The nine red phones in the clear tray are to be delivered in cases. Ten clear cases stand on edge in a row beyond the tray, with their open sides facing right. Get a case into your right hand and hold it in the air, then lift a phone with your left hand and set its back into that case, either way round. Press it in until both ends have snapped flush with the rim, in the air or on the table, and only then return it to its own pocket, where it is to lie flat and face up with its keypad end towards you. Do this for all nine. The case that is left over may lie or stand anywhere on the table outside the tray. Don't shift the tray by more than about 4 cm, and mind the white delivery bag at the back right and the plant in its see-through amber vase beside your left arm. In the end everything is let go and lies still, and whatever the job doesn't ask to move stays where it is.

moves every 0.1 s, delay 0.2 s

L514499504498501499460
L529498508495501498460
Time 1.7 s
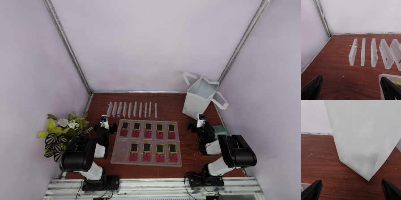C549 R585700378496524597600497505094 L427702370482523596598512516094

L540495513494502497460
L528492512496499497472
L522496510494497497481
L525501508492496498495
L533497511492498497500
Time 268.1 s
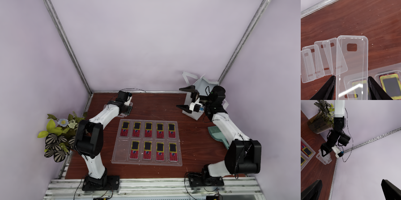C549 R542639368401500512505410544094 L459698394506583555592516465052

R477529508482496502500 L510486473499524497500
R479524506485497502500 L508488475499520497500
R477528506483497501500 L509488473499522497500
R476530505482497501500 L510489470498523496500
R478525503485497501500 L509491472498520496500
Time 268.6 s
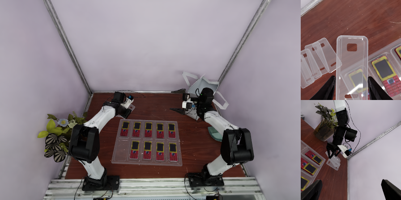C549 R534649372400501506503423564094 L462696387520585549582513444052

R477530501483496501500 L509489470498522496500
R475531500482496501500 L510489468498524496500
R478526499485496501500 L509489471498521496500
R476530497483496500500 L509488470498522496500
R476531495482496500500 L510487468498523495500
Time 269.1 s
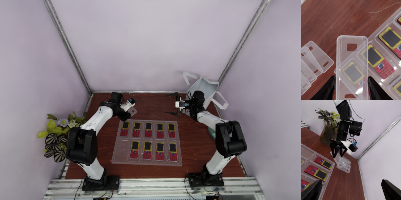C549 R526660373400502501500440580094 L464695379532586539566508426052

R478527495485497500500 L510485472500521495500
R477531493483496500500 L510482472500522495500
R476532491482496500500 L511480471500523494500
R479527491485497500500 L510481474500521494500
R477530488484496499500 L510482472500522494500
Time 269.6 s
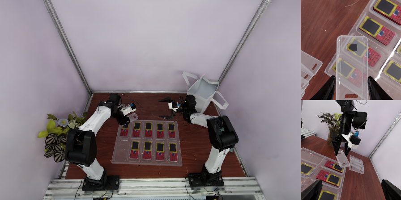C549 R518670372400503496495460592094 L466695371541588525547503412052

R477530487483496499500 L510483469499523494500
R480527488485497500500 L509484472499520494500
R478531485484496499500 L508486479499514494500
R476530483483496499500 L506488486500508495500
R477526484486496499500 L505489490500505495500
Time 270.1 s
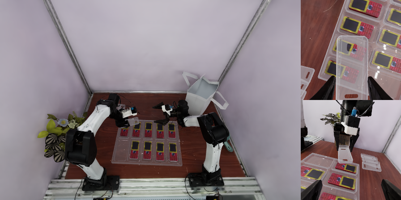C549 R510682368401503491490483598094 L469692363547587512525499403052

R470518484489496500500 L505490493501503495500
R464510485493496500500 L505489494501502495500
R459504487496495501500 L505490495501502495500
R466499492499496502500 L504490496501501496500
R471498494501498502500 L503492497501501497500
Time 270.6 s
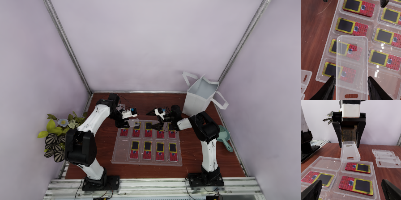C549 R500690362401504484484501599094 L470692361549587508520498402052

R476498495501499502500 L501494498
R476497494502498502500 L500497499
R477498493502498502500
R481499494502498502500
R485501495
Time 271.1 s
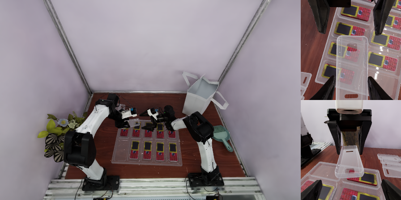C549 R490689360402503480480502598094 L470689360552585508519498402052

R486501496
R487500495
R486500495
R486501495501498501500
R489502496
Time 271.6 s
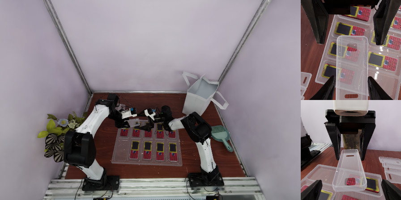C549 R485688359402502480480501598094 L470689360552585508519498402052

R492503496
R494503496
R495503496
R495503496
R495503496
R495502497
R497501498
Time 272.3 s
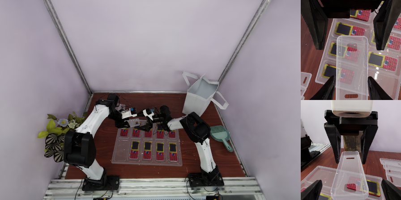C549 R483688358402502479479501598094 L470689360552585508519498402052

hold
hold
hold
hold
hold
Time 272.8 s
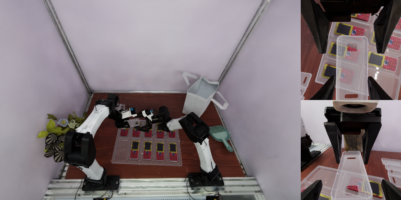C549 R482689357402502478478501598094 L470689360552585508519498402052

hold
hold
hold
R500500500500500500460
R500500500500500500460
